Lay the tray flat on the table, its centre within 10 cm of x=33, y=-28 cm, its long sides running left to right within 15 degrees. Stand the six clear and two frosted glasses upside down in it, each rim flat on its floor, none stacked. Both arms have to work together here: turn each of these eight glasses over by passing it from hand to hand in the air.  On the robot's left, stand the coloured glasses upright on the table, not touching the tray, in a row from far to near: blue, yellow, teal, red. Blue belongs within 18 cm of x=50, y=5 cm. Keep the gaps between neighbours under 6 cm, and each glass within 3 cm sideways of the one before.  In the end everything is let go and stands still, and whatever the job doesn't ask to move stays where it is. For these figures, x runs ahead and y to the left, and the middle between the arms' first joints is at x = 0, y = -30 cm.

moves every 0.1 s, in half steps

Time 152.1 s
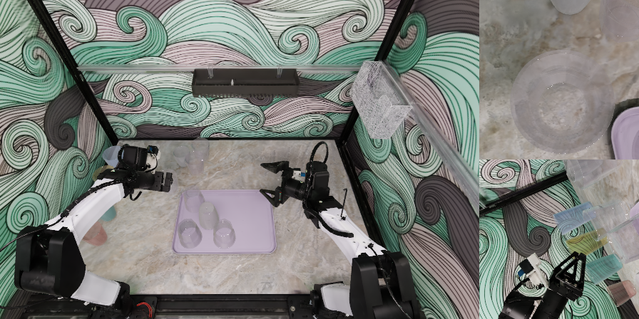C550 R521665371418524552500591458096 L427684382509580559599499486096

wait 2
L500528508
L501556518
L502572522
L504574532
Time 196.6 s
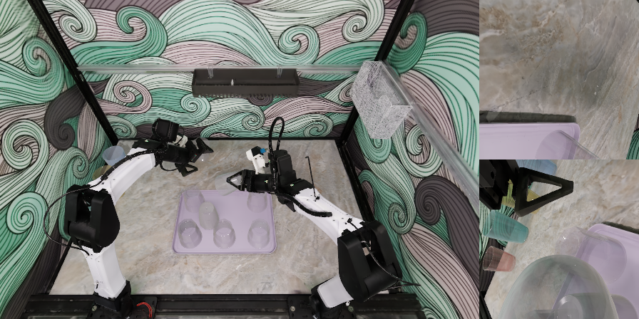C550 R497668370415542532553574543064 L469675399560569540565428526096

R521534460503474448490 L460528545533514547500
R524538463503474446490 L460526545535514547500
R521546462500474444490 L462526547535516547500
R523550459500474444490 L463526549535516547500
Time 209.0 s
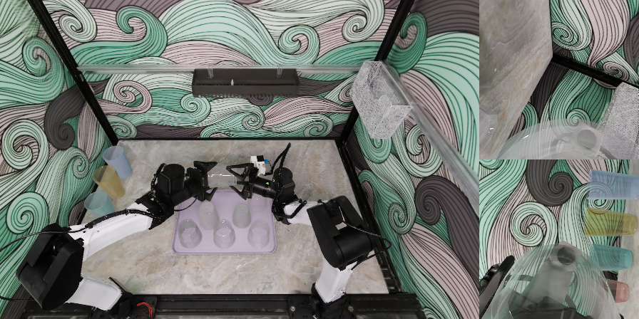C550 R492667375406496534499600508096 L483667376564531570498409542082

hold
hold
hold
hold
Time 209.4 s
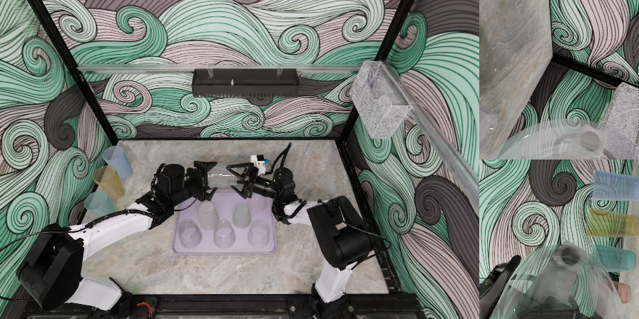C550 R492666375406495534499600510096 L483667376564531570498409542082

hold
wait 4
R500502498500500498460
R500502498500500498460
R500502498500500500477
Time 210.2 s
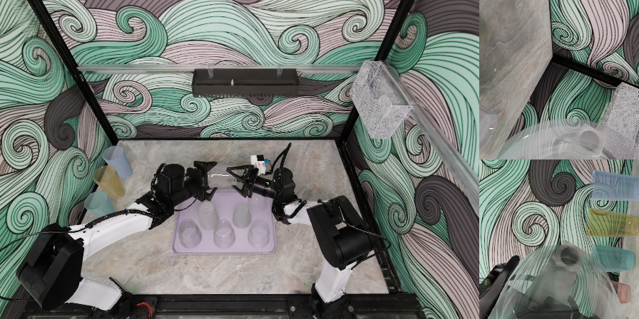C550 R492666375406495534499600509071 L483667376564531570498409542082

R500502498500500500484
R500502498500500500484
R500502498500500500484
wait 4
L500502500500500502516
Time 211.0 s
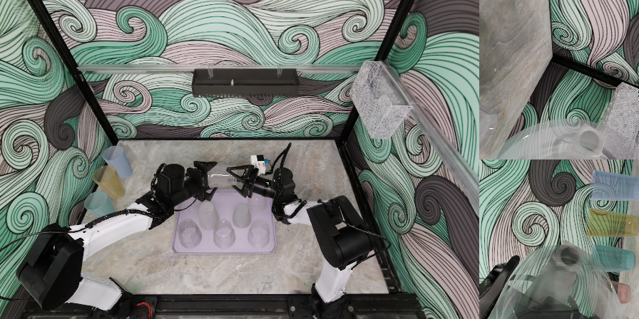C550 R492666375406495534499600509071 L483667376564531570498409542083

L500500500500500500516
L498500500500498500512
hold
R504502501
R502502501
R502502501 L494500500
R502502501 L485502500
L465502499
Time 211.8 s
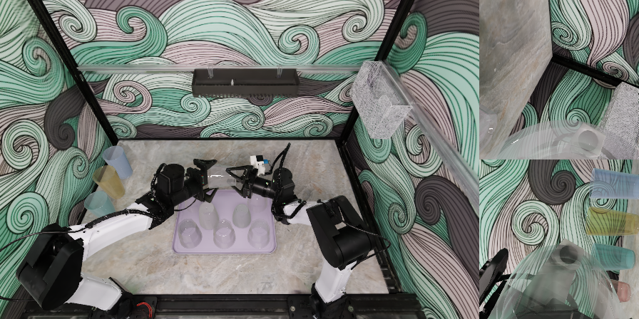C550 R492666375406496534499600509071 L483667376564531570498409542096

L447502495
R509500502 L423504489499500502500
R515500502 L413506483
R515502500 L427506481497504505500
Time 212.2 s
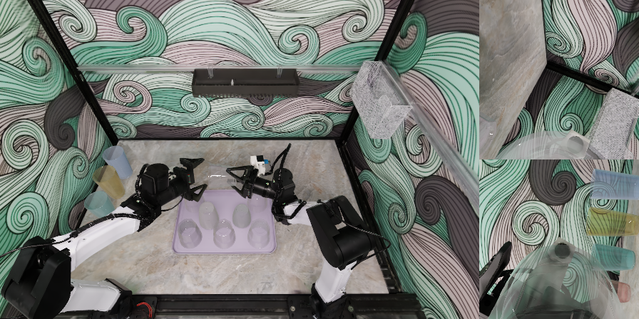C550 R492666375406495534498600510071 L473665376563529572496409540096

R516502500502496493490 L430510474497506505500
R518498498506494490490 L432520468493508506500
R517496496505492488490 L429526464491508504500
R511492493512484481490 L427522463491506504500
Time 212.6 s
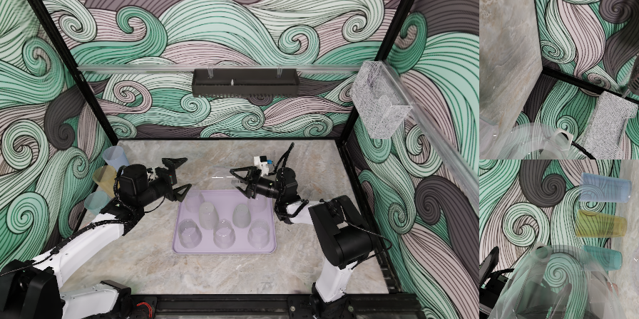C550 R495670376406500534503599510071 L458662374562527573496407538096

R504484491519480477490 L430520460491508504500
R498474492518480481490 L454526466489508505500
R494470491523478478490 L470530470488510503500
R491478490524474471490 L479534474486510503500
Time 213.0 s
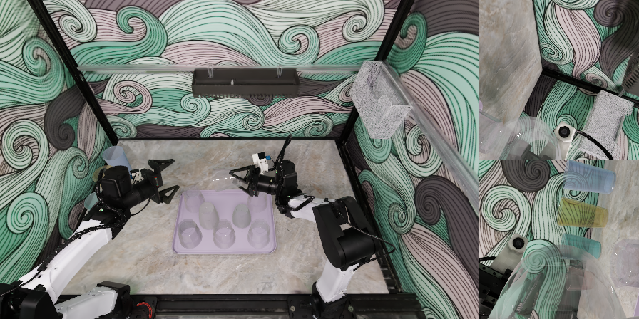C550 R495671377404509527514597518071 L450660370563527573497407537096

R491480490526470465490 L482534480486508501500
R493482487528470462490 L490530484488506503500
R495488481525468461490 L500528485490506501500
R496496474523468459490 L501526487492504500500
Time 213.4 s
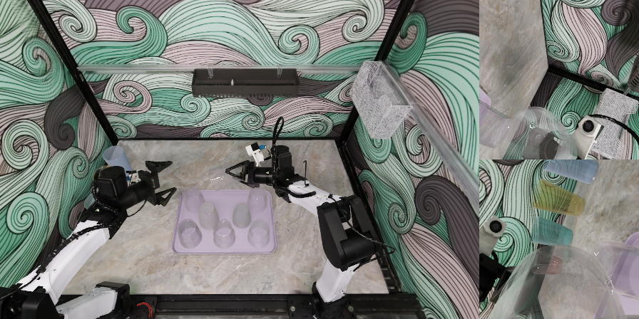C550 R493669379405523519529589535071 L448661369564529571498408539096

R495500472519468460490 L499524490492502500500
R495508472516468459490 L498524490492502500500
R493522473514468457490 L499520494494502500500
R493530471511470454490 L497514497
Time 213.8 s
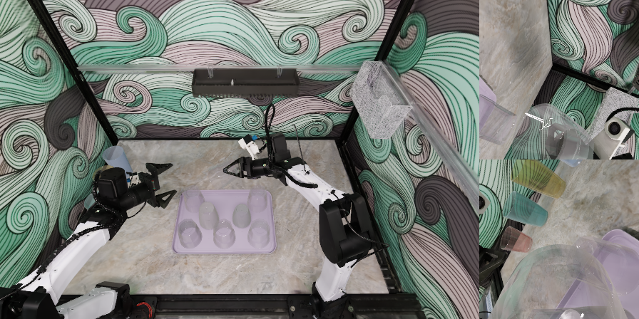C550 R492667380409539512539576552071 L448663368565530570499409541096

R495530470511470454490 L500508498
R497524470513472453490 L500504500
R499520471513472455490
R501518471513472455490
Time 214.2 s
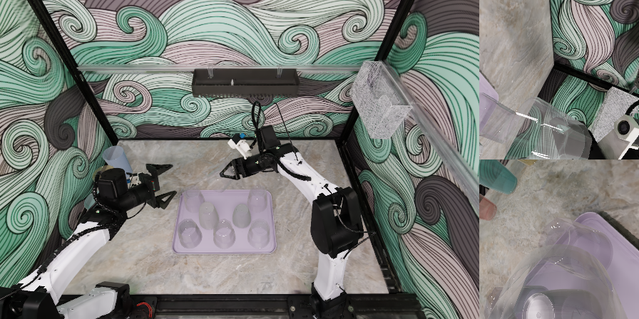C550 R490670380418557507546559566071 L448664368565531570499409541096

R501518473513474455490
R503516472513474453490
R503516472511474454490
R504514474511474454490
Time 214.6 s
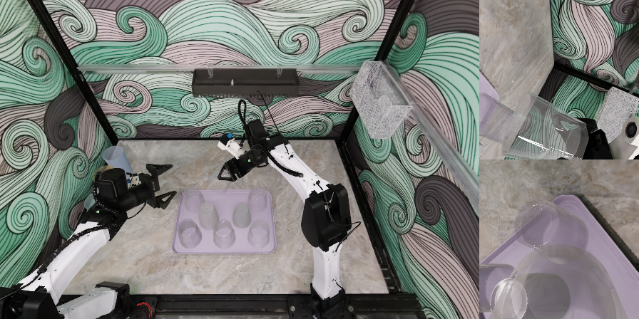C550 R488671380431572507548539579071 L448664368565531570499409541096

R506514474511476454490
R510516473511476454490
R512514472513476453490
R512512472513476453490
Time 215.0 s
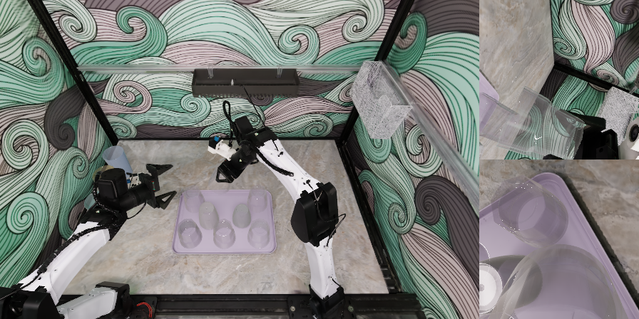C550 R487673380446584509544519588071 L448664368565531570499409541096

R512512474512478456490
R513510476510480456490
R516510475505486464490
R519508477501490471490
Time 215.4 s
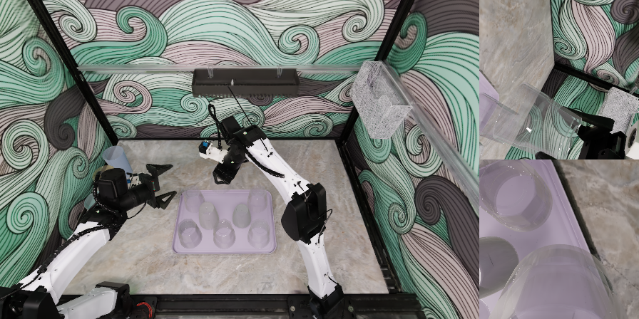C550 R485674380460591514536502593071 L448664368565531570499409542096

R520506474495496481490
R517500477493498487490
R513500476492500492490
R509498477490500494490
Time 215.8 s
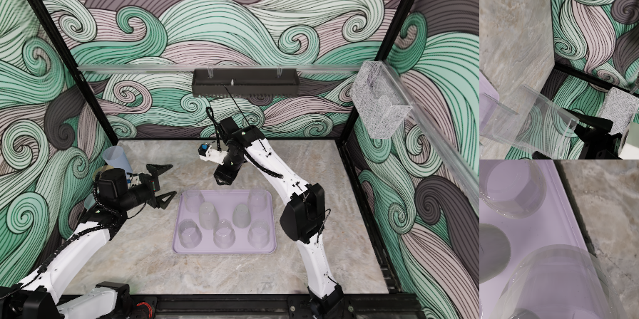C550 R487675380465593515535498594071 L448664368565531570499409542096

R508498475491500496490
R507498478491500496490
R505500480491500498490
R503498487494500500490
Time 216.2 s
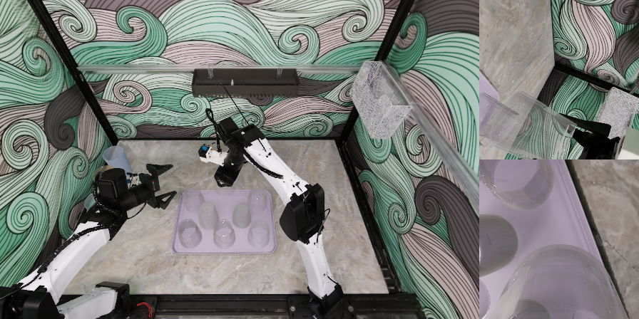C550 R488675378467594512535500594071 L448664368565531570499409542096

R500498492
R499498496
hold
hold
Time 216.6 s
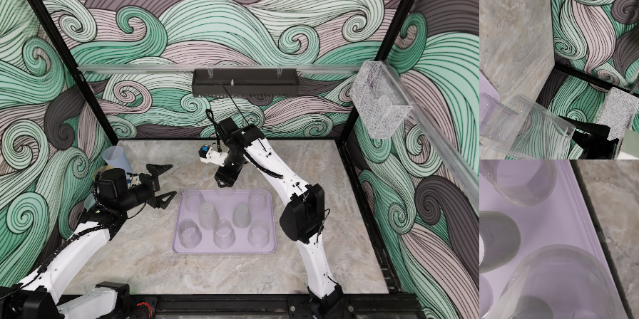C550 R488675377467594511534501594071 L448664368565531570499409542096

hold
hold
hold
hold
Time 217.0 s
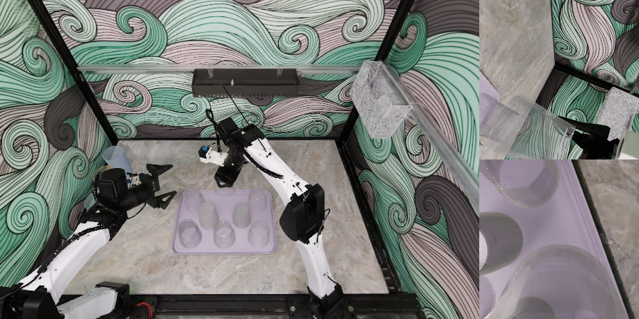C550 R488675377467594510534502594071 L448664368565531570499409542096

hold
R502522501
R504544501
R506570500
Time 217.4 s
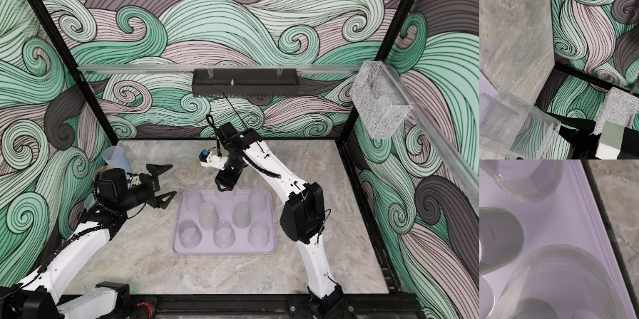C550 R489682376469595506534505594071 L448664368565531570499409542096

R501566506507500502490
R496536516512500507490
R491522521517500510490
R491518521517500510490
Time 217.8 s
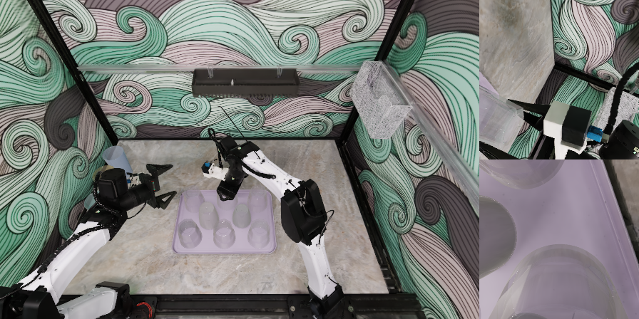C550 R489694375470595505534506594071 L448664368565531570499409542096

R496522516515500509490
R495518514512500507490
R495500514512500505490
R497494513512500505490
